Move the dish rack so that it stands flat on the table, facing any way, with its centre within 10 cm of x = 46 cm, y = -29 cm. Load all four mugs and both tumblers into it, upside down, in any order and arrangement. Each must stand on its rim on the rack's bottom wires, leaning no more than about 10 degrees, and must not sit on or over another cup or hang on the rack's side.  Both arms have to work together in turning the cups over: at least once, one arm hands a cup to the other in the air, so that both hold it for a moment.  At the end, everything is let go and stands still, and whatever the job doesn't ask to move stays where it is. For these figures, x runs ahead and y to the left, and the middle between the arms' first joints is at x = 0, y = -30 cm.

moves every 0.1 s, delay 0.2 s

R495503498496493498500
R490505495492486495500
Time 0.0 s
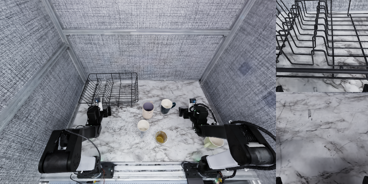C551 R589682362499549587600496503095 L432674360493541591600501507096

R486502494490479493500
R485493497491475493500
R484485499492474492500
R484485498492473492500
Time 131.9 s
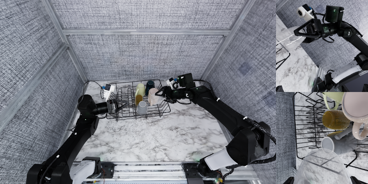C551 R531643358431564532569572504065 L484621331597497524512419443095

R515524505501498470490
R515524504501498470490
R514524505501499470490
R514524504502499470490
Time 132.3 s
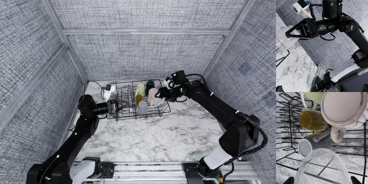C551 R534649360450581531586550509065 L484621331597498524512418444095

R511523506503500470490
R510523507504501471490
R505523507504501474490
R503522505504501479490
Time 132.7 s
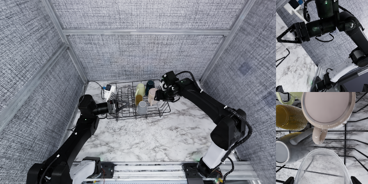C551 R534656361473591530596524513065 L484621331597498524512418445095

R503517504503501484490
R506514503502502489490
R507511503501503493490
R507510502501503495490
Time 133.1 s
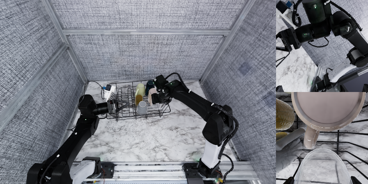C551 R533663361490594531598505516065 L484622331597498524512417445095

R506511501500502496490
R505514500500502496490
R505517498499502496490
R505520497499502496490
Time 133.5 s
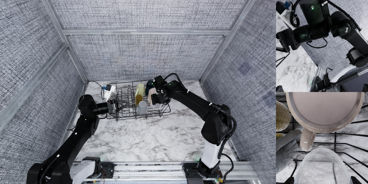C551 R533664362492594532599502516065 L484622331597498524512417445095

R505518497498502496490
R505515499499502497490
R505511500499502497490
R506509499500502497490
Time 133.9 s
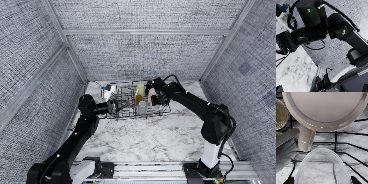C551 R533667362493595531599501517065 L484622331597498524512418445095

R506509499499502497490
R506509499499502497490
R505508499499502498490
R504506499
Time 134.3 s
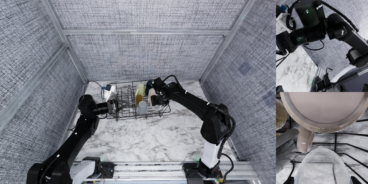C551 R533668362494595532599501516065 L484621331597498524512418444095

R503503499
hold
hold
hold
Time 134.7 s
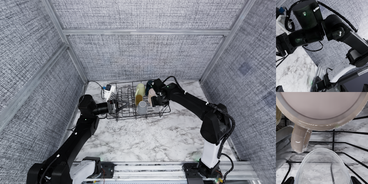C551 R534670361496595531599499516065 L484621331597498524512418444095

R503514503500502500490
R505527506500503500490
R505533505
R504530506500502500490
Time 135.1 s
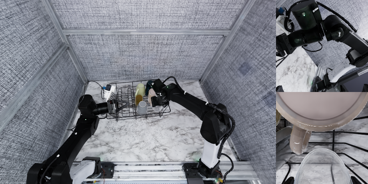C551 R534672361496595531599499515065 L484621331597498524512418444095

R503520506
R501513506501501501490
R502510504
R503510502500501500490
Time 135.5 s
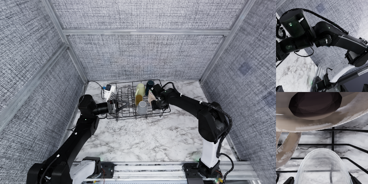C551 R536682361498596529599498514065 L484621331597498524512418444095

R500505502500500500490
R496499504502500501490
R496499504502500501515
R497499504502500501515
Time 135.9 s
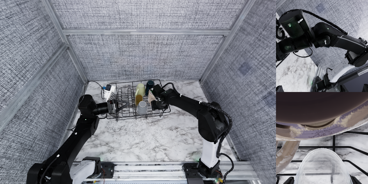C551 R535682361498595530599498514065 L484621331597498524512418444095

R498499504502500501514
hold
hold
R501502499
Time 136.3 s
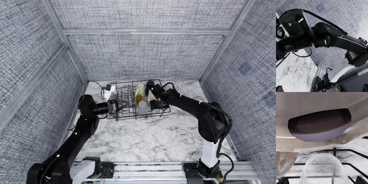C551 R535682363497595532599499513078 L484621331597498524512418444095

R501502498
R500502498
R501502497498499499500
R502501497
R505494493496500498500
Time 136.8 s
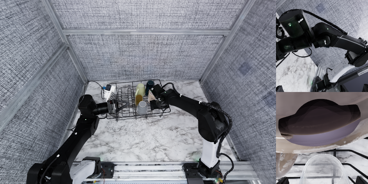C551 R535682363497595532599499513079 L484621331597498524512418444095

R507487489495500497500
R507474486496500497500
R503460488
R504449484501500500500
R506442478504500500500
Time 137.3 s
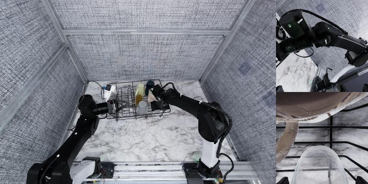C551 R537682359500596527599496513079 L484621331597498524512418444095

R516442474505498502511
R525446474505497503511
R535463476503498503511
R537480479500498501506
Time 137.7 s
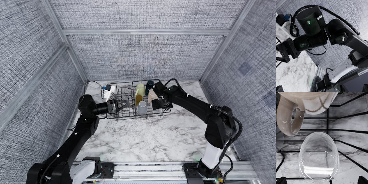C551 R538668354499595530599497514086 L484621331597498524512418444095

R533491483
R524494486498497501500
R515493489499497502500
R512491490500497503500
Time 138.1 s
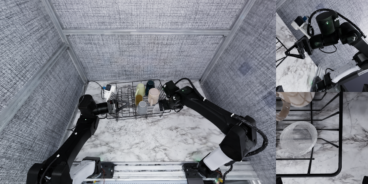C551 R549662349499595532599497513095 L484621331597498524512418444095

R510491490500498503500
R510492491
R509492492
R509492493
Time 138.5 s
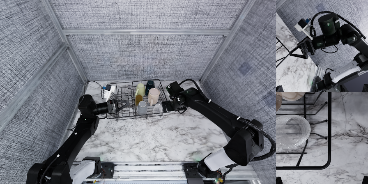C551 R553662347498595531599498513095 L484621331597498524512418444095

R508492492
R508492493
R505492493
R503493495
